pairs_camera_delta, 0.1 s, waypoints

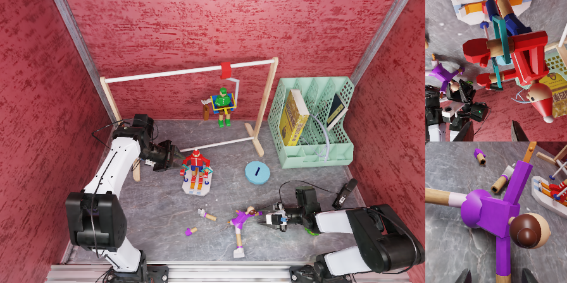R 182 284 850, -92 14 37, -6 -97 21, 41. L -112 76 802, 69 34 64, 9 -91 39, 34. Camera 890, 2 -63 -77

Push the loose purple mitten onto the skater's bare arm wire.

R: position x=-16 y=-3 z=+12 rotation rx=+0.2 ry=+2.1 rz=+0.3 grip=+1 | L: position x=+0 y=+0 z=+0 rotation rx=-0.2 ry=-0.1 rz=+0.2 grip=+1
